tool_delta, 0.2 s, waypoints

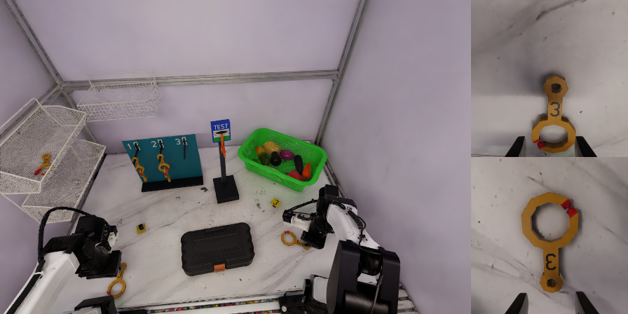R 243 765 337, -15 98 8, 45 0 89, 38. L -404 758 235, -4 99 10, 100 3 9, 37. Camera 822, -1 72 70, 100 1 0

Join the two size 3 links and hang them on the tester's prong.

R500500500500500500501 L476503502496489501501
